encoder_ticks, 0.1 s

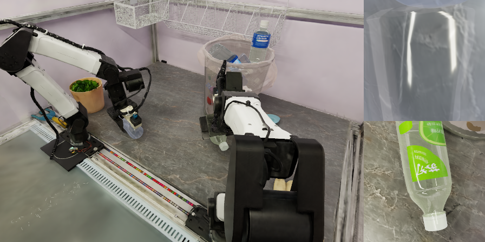R joints 31 58 41 -37 0 -12, 237 -162 126, 51 31 -80, 65 -76 12, 92. L joints -32 67 35 -51 3 70, 147 199 33, 4 -9 -99, -97 23 -6, 46. Camera -255 -355 577, 63 45 -63, 58 -82 0
2402,2712,2519,1627,2047,1909,92,1681,2815,2445,1462,2077,2846,46

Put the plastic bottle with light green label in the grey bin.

2407,2743,2470,1738,2045,1901,92,1684,2780,2551,1326,2081,2850,1
